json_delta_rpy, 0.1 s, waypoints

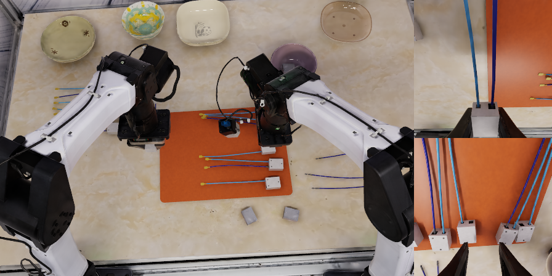R 335 -98 53, 9 2 -100, 99 8 9, 39. L 295 167 91, -12 0 -99, 3 -100 -1, 24. Camera 6 12 853, 37 4 -93, 1 -100 -4

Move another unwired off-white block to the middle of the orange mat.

{"right": {"position": {"x": -17.9, "y": -5.1, "z": -4.0}, "rotation": {"roll": -1.9, "pitch": 5.8, "yaw": -0.5}, "grip": 0.42}, "left": {"position": {"x": 9.5, "y": 20.1, "z": 5.1}, "rotation": {"roll": 0.4, "pitch": -3.8, "yaw": 20.0}, "grip": 0.00}}
